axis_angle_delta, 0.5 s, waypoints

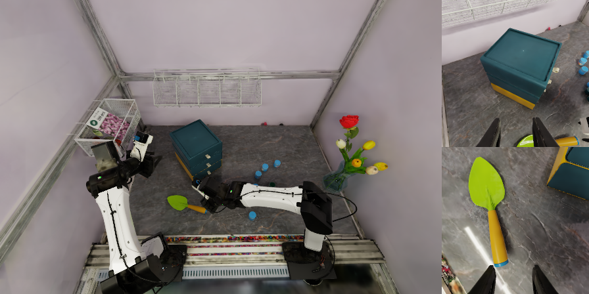R 197 121 109, 30 44 -84, 82 -57 -1, 35. L 281 306 331, 75 -42 -51, -48 -88 1, 34. Camera -126 70 891, 62 -2 -78, -2 -100 1

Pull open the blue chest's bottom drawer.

right position: 11.4 -3.2 -1.0; rotation: 0.61 -0.58 -0.54 34.9; gripper: 3.4
left position: 0.0 0.0 0.0; rotation: -0.08 0.67 0.74 0.4; gripper: 3.4
